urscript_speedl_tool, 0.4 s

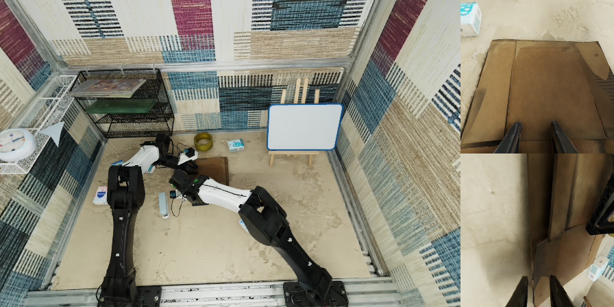R -140 862 485, 0 83 56, -8 -55 83, 25. L -182 876 601, 82 58 3, 4 -1 -100, 28. Camera 901, -2 79 62, 100 3 0

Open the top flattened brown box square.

speedl(in_tool([0.008, 0.002, 0.023, -0.01, 0.01, 0.00]), a=5) # right
rq_move(184) # right
speedl(in_tool([0.000, 0.000, 0.000, 0.00, 0.00, 0.00]), a=5) # left
rq_move(178) # left
